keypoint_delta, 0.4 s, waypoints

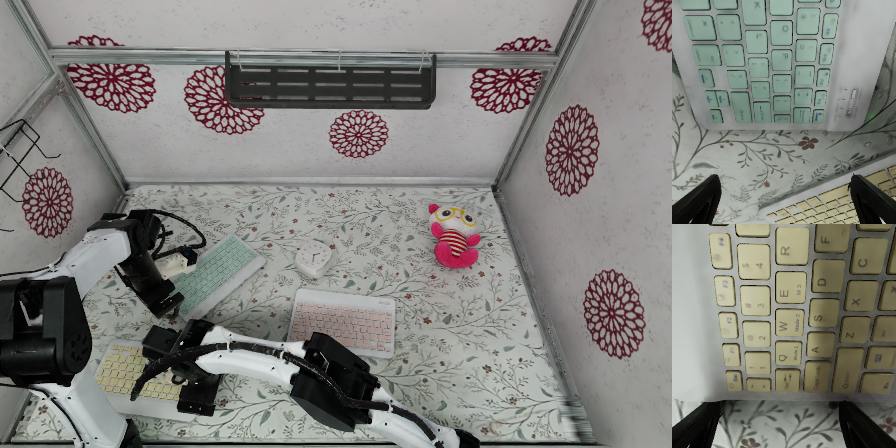R -263 867 263, -15 99 2, 12 0 99, 82. L -397 820 438, -2 100 -3, 76 0 -66, 92. Camera 881, 1 77 63, 100 -1 0

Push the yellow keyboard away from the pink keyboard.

R496497501483497510484495500 L500500500503500497496500502
